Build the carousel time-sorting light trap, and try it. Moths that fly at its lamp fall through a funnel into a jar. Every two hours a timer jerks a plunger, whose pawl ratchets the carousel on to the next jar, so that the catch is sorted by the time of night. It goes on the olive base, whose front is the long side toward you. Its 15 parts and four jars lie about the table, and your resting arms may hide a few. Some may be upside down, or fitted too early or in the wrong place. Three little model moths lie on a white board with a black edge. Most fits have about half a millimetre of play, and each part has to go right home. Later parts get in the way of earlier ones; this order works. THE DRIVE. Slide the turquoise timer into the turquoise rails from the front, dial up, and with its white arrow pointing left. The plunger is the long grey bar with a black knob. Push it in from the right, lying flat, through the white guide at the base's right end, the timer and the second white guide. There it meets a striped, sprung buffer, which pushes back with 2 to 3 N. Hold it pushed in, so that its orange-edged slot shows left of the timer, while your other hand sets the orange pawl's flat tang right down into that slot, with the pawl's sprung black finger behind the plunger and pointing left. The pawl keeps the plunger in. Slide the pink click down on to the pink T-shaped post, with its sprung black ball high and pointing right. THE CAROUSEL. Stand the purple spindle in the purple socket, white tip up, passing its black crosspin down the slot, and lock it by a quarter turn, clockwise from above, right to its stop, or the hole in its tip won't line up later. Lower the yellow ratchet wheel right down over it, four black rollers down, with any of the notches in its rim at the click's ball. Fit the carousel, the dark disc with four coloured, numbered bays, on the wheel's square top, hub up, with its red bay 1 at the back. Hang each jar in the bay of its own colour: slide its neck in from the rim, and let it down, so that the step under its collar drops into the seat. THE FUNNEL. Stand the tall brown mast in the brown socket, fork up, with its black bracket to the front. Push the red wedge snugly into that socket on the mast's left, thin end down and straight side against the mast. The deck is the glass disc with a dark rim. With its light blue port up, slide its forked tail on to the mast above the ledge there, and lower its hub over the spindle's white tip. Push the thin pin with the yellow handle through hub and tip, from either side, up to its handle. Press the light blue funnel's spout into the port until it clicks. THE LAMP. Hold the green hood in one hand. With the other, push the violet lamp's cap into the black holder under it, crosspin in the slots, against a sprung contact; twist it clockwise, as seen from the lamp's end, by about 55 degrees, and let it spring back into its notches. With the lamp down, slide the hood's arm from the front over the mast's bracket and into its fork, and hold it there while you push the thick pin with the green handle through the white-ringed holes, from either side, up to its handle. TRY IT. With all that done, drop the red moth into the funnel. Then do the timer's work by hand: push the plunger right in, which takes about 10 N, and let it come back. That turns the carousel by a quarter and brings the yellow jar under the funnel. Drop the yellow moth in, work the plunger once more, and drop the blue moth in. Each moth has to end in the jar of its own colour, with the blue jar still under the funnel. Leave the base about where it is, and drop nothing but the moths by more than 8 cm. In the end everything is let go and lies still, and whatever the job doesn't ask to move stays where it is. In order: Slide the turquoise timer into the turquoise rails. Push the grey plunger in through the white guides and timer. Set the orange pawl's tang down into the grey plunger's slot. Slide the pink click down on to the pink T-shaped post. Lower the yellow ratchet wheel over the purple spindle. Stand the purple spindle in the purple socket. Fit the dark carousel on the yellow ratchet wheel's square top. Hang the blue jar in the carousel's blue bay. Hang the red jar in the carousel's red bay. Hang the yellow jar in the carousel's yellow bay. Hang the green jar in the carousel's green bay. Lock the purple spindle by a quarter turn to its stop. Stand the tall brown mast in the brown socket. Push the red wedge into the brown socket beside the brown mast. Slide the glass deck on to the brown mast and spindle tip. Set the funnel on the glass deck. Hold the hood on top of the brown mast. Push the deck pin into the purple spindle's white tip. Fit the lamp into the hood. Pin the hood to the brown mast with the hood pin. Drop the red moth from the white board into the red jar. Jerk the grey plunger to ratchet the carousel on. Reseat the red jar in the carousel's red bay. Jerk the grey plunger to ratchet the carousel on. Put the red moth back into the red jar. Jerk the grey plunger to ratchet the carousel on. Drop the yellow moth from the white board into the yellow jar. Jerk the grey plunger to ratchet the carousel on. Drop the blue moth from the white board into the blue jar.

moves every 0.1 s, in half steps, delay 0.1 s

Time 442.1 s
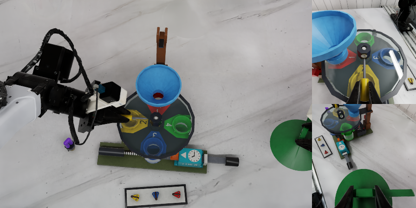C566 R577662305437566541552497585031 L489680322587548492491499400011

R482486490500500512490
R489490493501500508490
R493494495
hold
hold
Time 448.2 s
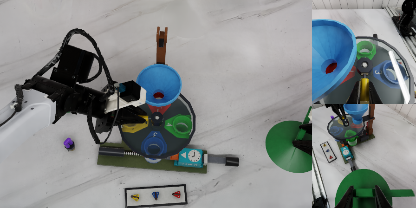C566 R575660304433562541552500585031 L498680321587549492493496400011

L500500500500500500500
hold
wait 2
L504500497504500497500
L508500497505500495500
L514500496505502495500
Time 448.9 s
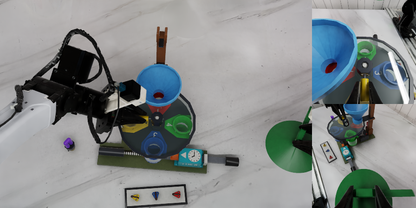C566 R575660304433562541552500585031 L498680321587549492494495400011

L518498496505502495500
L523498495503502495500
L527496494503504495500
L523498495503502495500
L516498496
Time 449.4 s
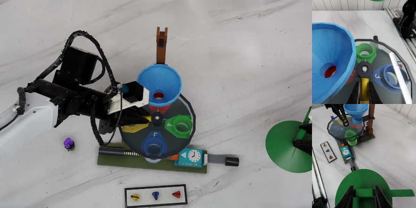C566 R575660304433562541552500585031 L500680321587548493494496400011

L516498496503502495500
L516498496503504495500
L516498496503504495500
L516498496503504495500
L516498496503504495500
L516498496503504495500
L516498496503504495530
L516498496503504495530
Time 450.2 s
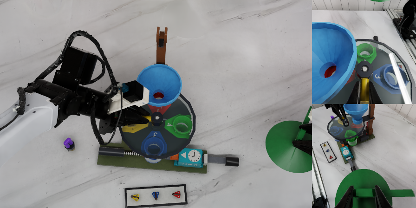C566 R575660304433562541552500585031 L501680321588548493494496400023

L512498496501502496517
hold
L498504498
L498504498
L497502496
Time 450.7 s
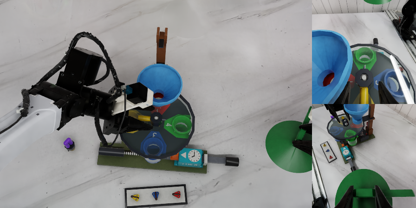C566 R575660304433562541552500585031 L503680321588547493493498400040

hold
hold
hold
hold
hold
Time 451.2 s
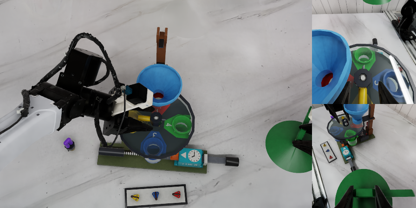C566 R575660304433562541552500585031 L503680320588546492492498400040

L472490502498500502500
L444478506497500506500
L422466509496494513500
L416450508496492517500
L426448490491486525500
L434450479489478534500
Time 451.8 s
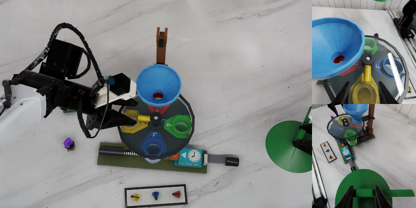C566 R575660304433562541552500585031 L491676323586551494499491400040

L438466476486472540500
L437482481484466543500
L434500487480460545500
L430508490480458547500
L430510492482458547500
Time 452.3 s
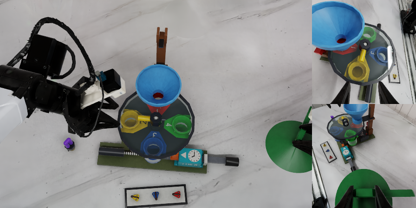C566 R575660304433562541552500585031 L482673319573568501518482403040

L428510494484458547500
L428510494485456549500
L428512494485456549500
L430510492487458548495
L430510492487458548495
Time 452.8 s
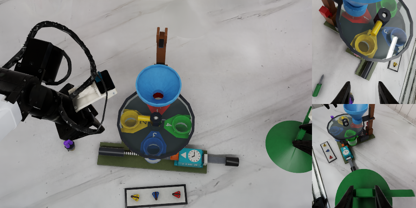C566 R575660304433562541552500585031 L472678317552585505545478414039

L430510490489460548495
L430508490489460548500
L430508490489460548500
L430508490487460548500
L430510490487460548500
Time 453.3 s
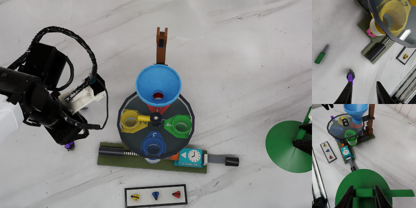C566 R575660304433562541552500585031 L463682315528596505568484428034

L434512491486462544500
L442510490489470538500
L457508494494478529500
L467508497497486523500
L473510498499492518500
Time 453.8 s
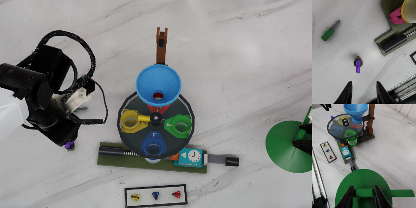C566 R575660304433562541552500585031 L456686314511599502581492442034

L477514495498494516500
L479518495498496516500
L479518497498496514500
L482518499500496514500
L482512501500498512500
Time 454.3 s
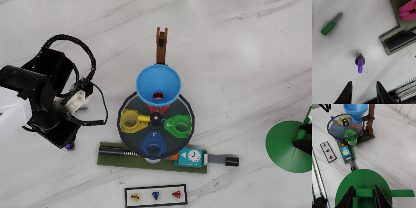C566 R575660304433562541552500585031 L455689314508600500583493445034

L484506502502498512500
L484500502501500510500
L484500500501500510500
L486500500501500510500
L486500500501500510500
L488498498501500510500
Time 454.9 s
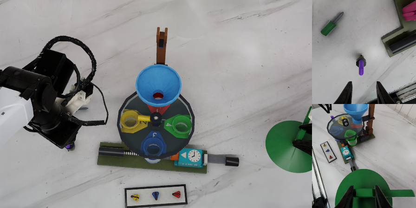C566 R575660304433562541552500585031 L454690314506600500583495445034

L492498497501500506500
L494498497
L495498497
L497498494
L499498494
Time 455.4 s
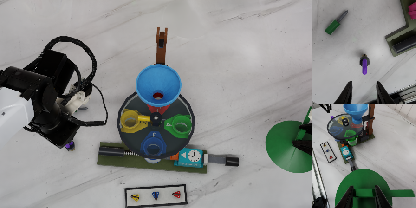C566 R575660304433562541552500585031 L453690314503600501583498445034

L499498496
hold
hold
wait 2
L502520502502504500500
L502536502502508500500
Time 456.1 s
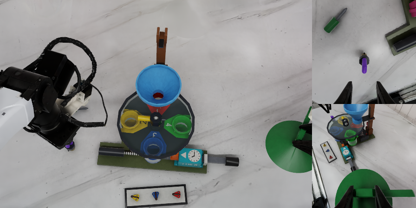C566 R575660304433562541552500585031 L453690313503600500583498445034

L503540506502508500500
L506536513506508499500
L509534519508506499500
L506536517506506499500
L506526517504506499500
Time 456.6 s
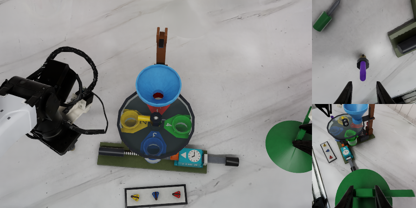C566 R575660304433562541552500585031 L453697312503600499583497444034

L506524517504506499500
L504524516
L504528512
L503530510
L504530512
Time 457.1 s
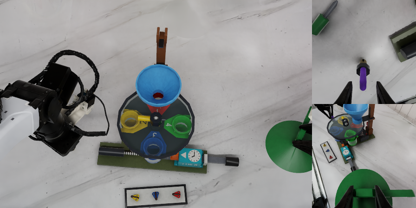C566 R575660304433562541552500585031 L453700312503600500582498443034

L504524512
L504518512
L504512512
L503510510
L501510508
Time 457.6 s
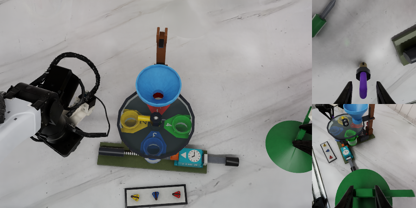C566 R575660304433562541552500585031 L453702313503600501582498443034

L501510508
L501510506
L501506504
hold
hold
